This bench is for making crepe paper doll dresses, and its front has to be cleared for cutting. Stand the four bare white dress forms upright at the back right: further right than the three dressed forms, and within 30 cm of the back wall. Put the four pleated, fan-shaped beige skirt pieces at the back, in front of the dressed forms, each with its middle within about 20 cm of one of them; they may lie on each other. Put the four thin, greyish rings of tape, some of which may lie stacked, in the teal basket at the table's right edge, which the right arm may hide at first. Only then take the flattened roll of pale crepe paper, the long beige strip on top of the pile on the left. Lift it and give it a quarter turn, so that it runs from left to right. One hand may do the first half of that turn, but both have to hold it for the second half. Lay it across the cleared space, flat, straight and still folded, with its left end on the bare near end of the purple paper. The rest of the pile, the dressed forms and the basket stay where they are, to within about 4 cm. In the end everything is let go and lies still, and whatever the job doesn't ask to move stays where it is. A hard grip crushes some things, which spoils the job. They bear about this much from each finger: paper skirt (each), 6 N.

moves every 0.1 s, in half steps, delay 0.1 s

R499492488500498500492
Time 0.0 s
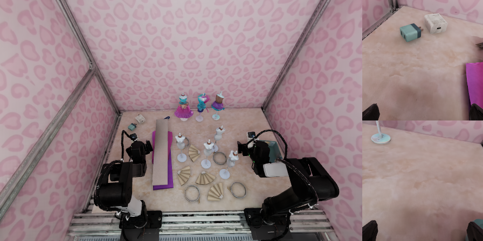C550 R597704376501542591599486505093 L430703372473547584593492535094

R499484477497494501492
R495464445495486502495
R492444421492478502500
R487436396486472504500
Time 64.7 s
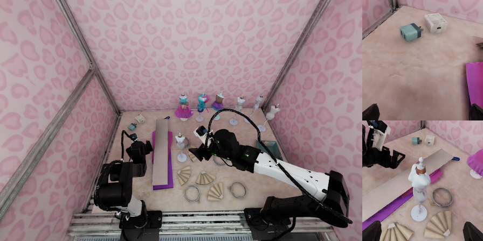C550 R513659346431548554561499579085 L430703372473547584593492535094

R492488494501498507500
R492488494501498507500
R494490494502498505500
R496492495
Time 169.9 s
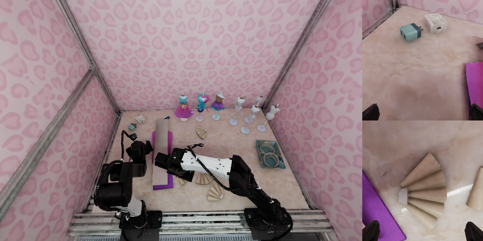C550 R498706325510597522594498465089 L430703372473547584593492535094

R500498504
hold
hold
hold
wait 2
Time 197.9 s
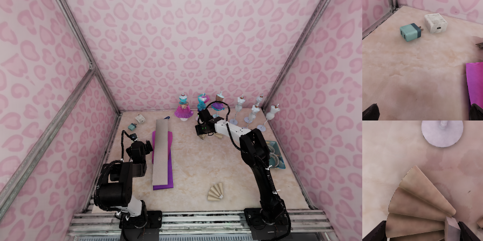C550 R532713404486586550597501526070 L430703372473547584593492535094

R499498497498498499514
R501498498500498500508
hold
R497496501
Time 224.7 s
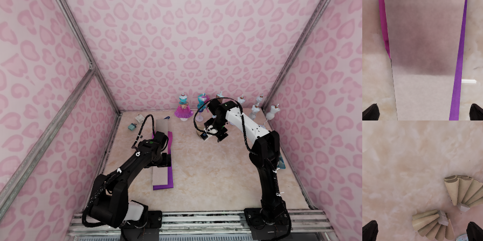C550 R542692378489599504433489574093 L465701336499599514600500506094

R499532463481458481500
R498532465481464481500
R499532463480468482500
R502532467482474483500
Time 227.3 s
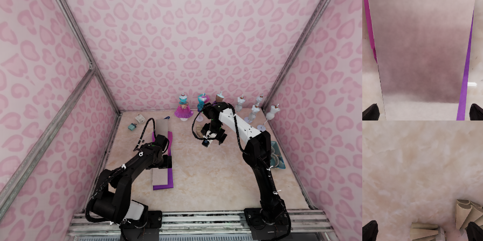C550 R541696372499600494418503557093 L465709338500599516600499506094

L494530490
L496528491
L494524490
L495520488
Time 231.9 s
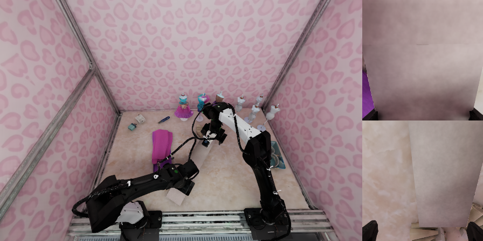C550 R541696372499600494418503557093 L498709312512598518585499447081

L526494502506508497500
L526494502506508497500
L520492506506506497500
L518490509507504495500
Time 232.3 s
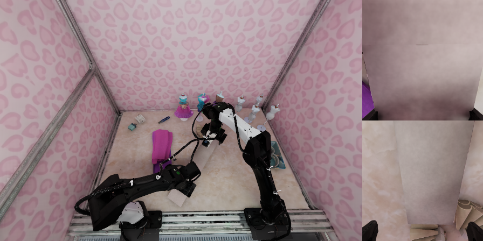C550 R541696372499600494418503557093 L499710311512598517583500444081

L514488512507502495500
L513490509506502497500
L511490508506500497500
L511490508506500497500
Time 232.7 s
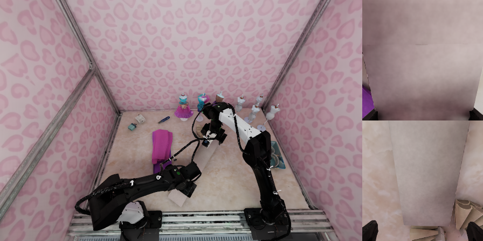C550 R541696372499600494418503557093 L500710311513598518582499443081

L510490510506500497500
L508490511
L507492508
L506492506
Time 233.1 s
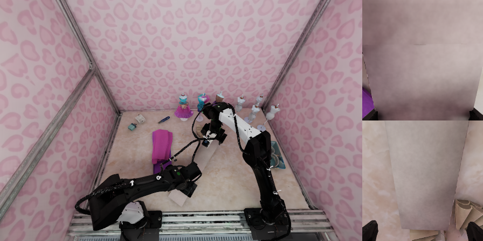C550 R541696372499600494418503557093 L500710312514597519582500443081

L504494505
L504496502
hold
hold
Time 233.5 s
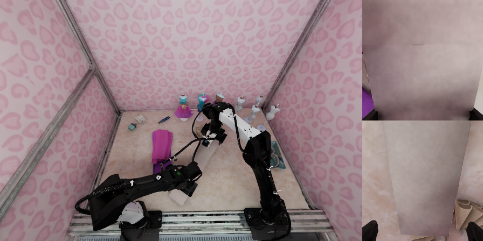C550 R541696372499600494418503557093 L501709312514597520582500443081

hold
R499518502
R496534503
R494542506
R492536511
R491530513
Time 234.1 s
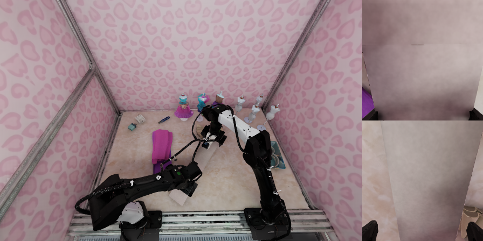C550 R542701371500600493418504557093 L501709312514597520582500443081

R493528510
R494528508
R494520506
R494518506
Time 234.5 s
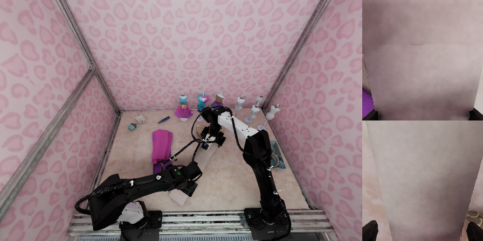C550 R541704372500600494418504557093 L501709312514597520582500443081

R495520504
R495522504
R495516504
R494508506
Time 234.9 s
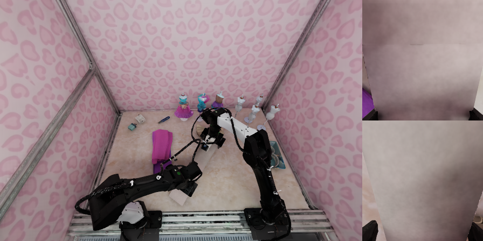C550 R541707372500600493418504557093 L501709312514597520582500443081

R494502506
R496502503
R496502503
R496502503
R496502503
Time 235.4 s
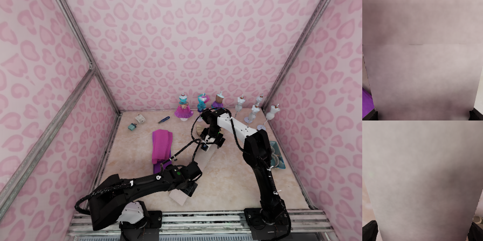C550 R541707372499600494418503557093 L501709312514597521582500443081

hold
hold
R497502501500498500495
R498502499500498500495
R498502499500498500490
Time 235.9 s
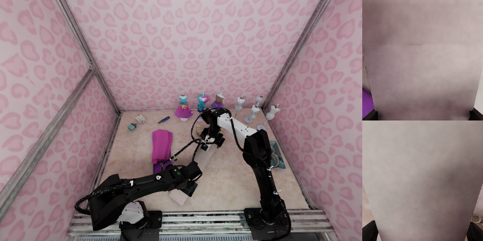C550 R541707373499600494418503557088 L501709312514597521582500443081

R498502499500498500490
R500502500500498500490
R500502500500498500490
R498502499500498500495
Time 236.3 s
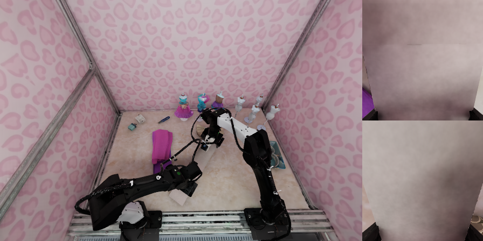C550 R541707373499600495418502557081 L501709312514597521582500443081

R500502500500498500495
R500502500498500499495
R500502500500500500505
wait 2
R502504492500504500500 L494500499499504502500
R506504485500508500500 L488500498499510502500
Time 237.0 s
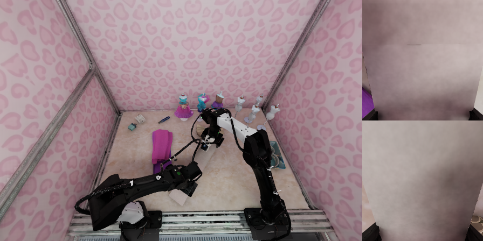C550 R541707373499600495418502557081 L501709312514597521582500443081

R517504464500522500500 L471500498497522501500
R524496447500532500500 L455502499498536504500
R529490434502544501500 L446510503497546505500
R527490428502546501500 L444516507497550505500
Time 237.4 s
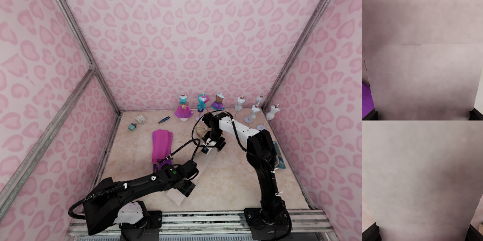C550 R545710366499600494427504568081 L497707312518597518573499432082

R527496424502548501500 L447520510496552507500
R525500423501548503500 L452518513497552505500
R528500422499548502500 L461516518497552505500
R528500422499548502500 L468516522496552503500
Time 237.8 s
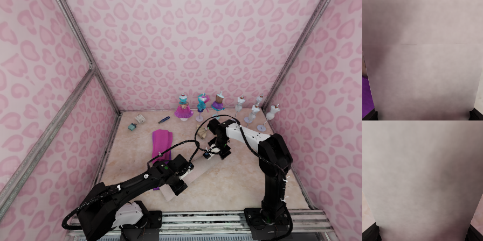C550 R551710354498600496447503585081 L490708314519597512553499415082

R528502422499548502500 L477516526495552504500
R529504420499548502500 L484516530495552504500
R532504422500548500500 L495512536495552504500
R531504424500548500500 L501508537496550503500
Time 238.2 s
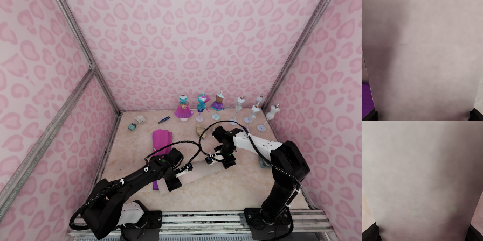C550 R556711342497600497471502596081 L487709319519598506529500404082

R519502447500534500500 L502506526496536500500
R515506454500530500500 L508508523496532498500
R515510458500526500500 L509510521496528500500
R517512459498524499500 L513512518494526499500
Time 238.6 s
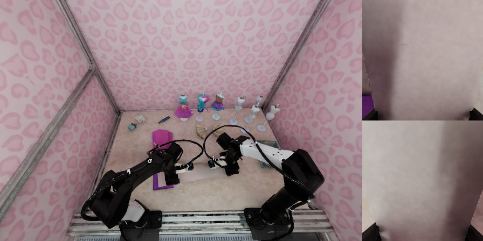C550 R560712333496600497489502599081 L487709324517599502511500401082

R512516473498518499500 L513520514496520500500
R505520482501512498500 L507528508496514500500
R503524486501508498500 L506532506496510500500
R503522490501506498500 L507530504496508498500
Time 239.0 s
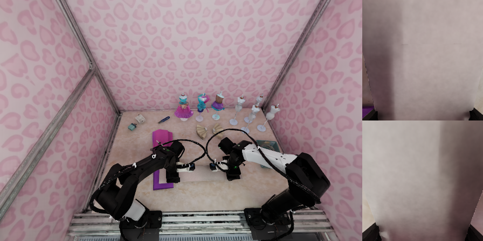C550 R561715329497600497497503600081 L488712325515599500503499400082

R501518498 L505528503
R502518501 L504530502498502499500
R499520502 L503534499
R497522501 L502538496495502502500
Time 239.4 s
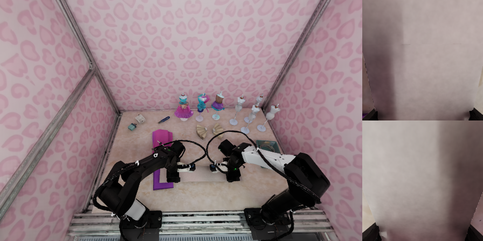C550 R562717329497600498499502600081 L489713327515599500501500400082

R497520501 L500532496
R498516499 L501526494
R498512499 L502522492
R498510499 L500520491495498497500
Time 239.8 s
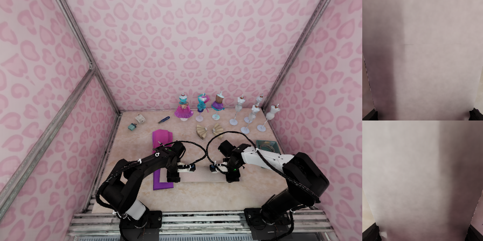C550 R562718329497600498500502600081 L489715327514599500500500400082

R498510499 L500520491495498497500
R498510499 L502516492495498497500
R500508500 L502510492495498497500
R500506500 L502506492
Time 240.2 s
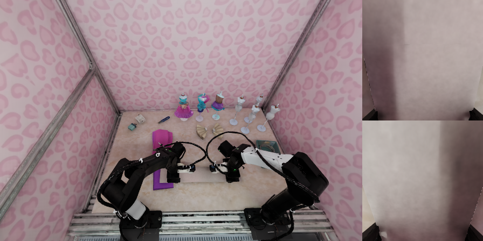C550 R562719329497600498500502600081 L489717327514599500500500400082

L502502492
L502500492
L501500494
L501500494
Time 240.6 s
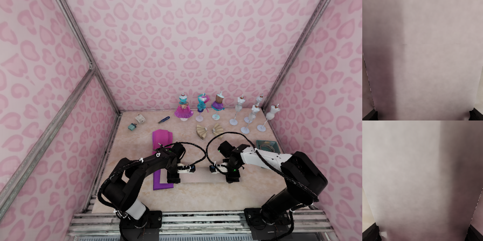C550 R562719328497600497500503600081 L489718326515599499501499400082

L501500494
L503498495
L500498496
L500498496
L500498496
L502498496
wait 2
R499498502502498501514 L501498498500500500514
R499498502502498501513 L500498500500500500512
R500498500500504500509 L498500504502502501509
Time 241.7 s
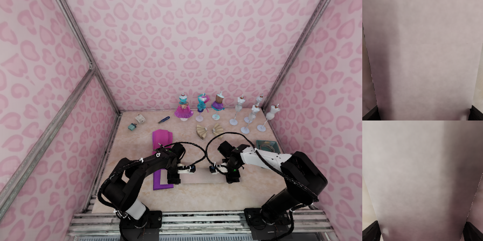C550 R561719329496600499494501600093 L490718325517598496502496400092

R508498498498510499500 L491500509506502506500
R509500496496512498500 L491500509505502507500
R509500496496512498500 L491502509505502507500
R507490495496510498500 L490490510505502507500
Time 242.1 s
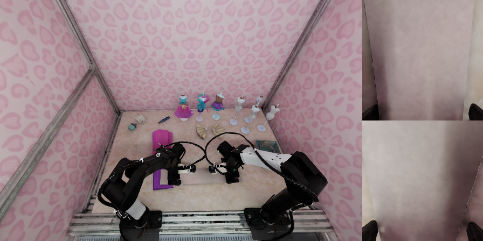C550 R560719329496600499494501600093 L490718325517598497502496400092

R507480495496508498500 L493480510504502505500
R505456496 L496456507
R501432503 L497436505
R512404507 L483410502
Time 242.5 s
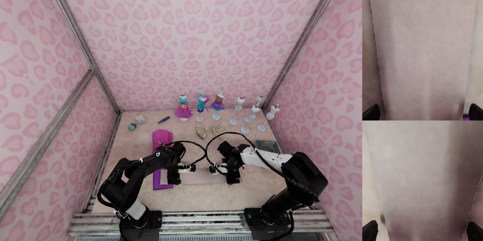C550 R561716328497600497497503600093 L490714326516599497502497400092

R529392502 L467396498
R559398495 L438402492
R578410489 L422412486497502505500
R571436486493496496500 L427440479494504506500
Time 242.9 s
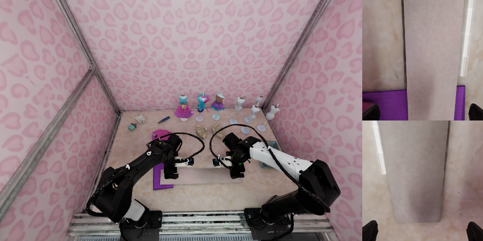C550 R567700331495600501501499600093 L484698329518598502504501400092

R551452484493492496500 L446456478493508505500
R525472486495490497500 L469476481494508503500
R512482490497492501500 L484486487495508502500
R505486496 L494490490497506501500
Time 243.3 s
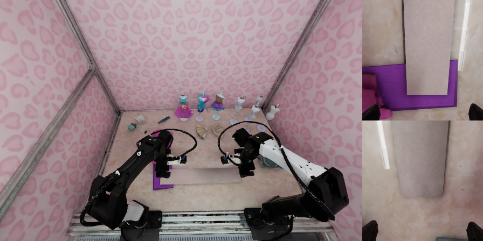C550 R573696329497600497499503600093 L477694326515599498502498400092

R503486499 L498490495
R502488501 L501490498
R499490502 L500490500
R499490502 L502490501
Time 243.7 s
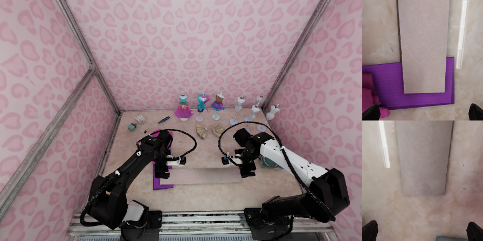C550 R574695329497600497499503600093 L477693326515599498501497400092

R498492504 L500494500
R499494502 L500496500
hold
hold
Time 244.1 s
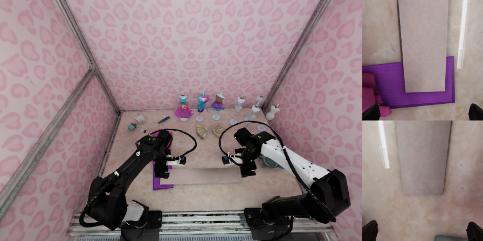C550 R573694329496600498498502600093 L477693326515599498500498400092

hold
hold
hold
hold
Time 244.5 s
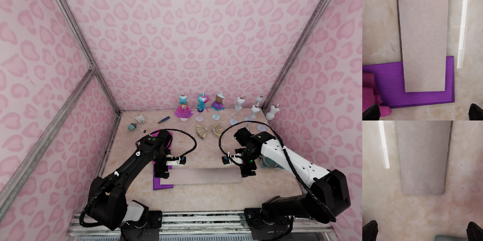C550 R573694329496600498498502600093 L477693326515599498501498400092

hold
hold
hold
hold
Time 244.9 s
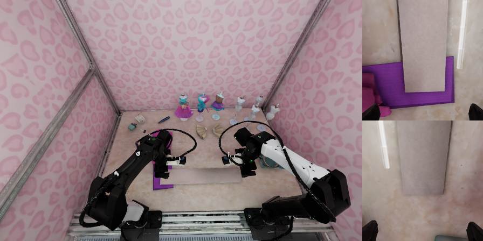C550 R573694329496600498498502600093 L477693326515599498501498400092

hold
hold
hold
hold
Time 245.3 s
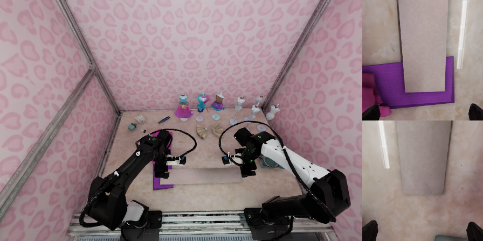C550 R573694329496600498498502600093 L477693326515599498501498400092

done
